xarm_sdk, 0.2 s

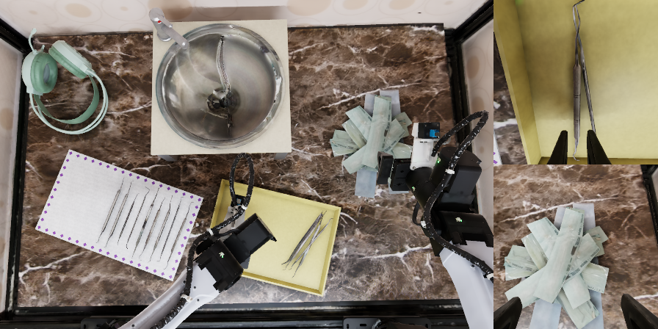R 401 -332 115, 63 0 -78, 1 -100 1, 94. L 211 54 37, 9 -2 -100, -23 -97 -1, 16. Camera 282 2 885, 13 1 -99, -1 -100 -2
right.set_servo_cartesian([401.5, -331.6, 114.7, 179.4, -38.9, 1.2])
right.set_gripper_position(850)
left.set_servo_cartesian([211.0, 53.9, 37.4, -179.7, -5.1, -13.5])
left.set_gripper_position(148)

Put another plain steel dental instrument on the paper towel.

right.set_servo_cartesian([401.5, -331.5, 114.8, 179.5, -38.9, 1.2])
left.set_servo_cartesian([208.8, 58.1, 31.2, -179.5, -4.8, -13.4])
left.set_gripper_position(147)
